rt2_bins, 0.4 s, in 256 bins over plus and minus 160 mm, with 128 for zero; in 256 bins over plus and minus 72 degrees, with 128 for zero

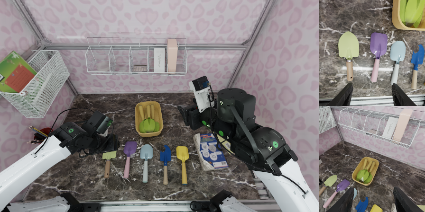R 274 -161 422, 81 43 -40, 47 -88 0, 61. L 233 156 184, 28 -15 -95, 10 -98 18, 59. Camera -45 -59 803, 64 -1 -77, -1 -100 0

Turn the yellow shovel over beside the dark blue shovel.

1 128 128 128 128 128 128 86 128 128 128 128 128 128 95
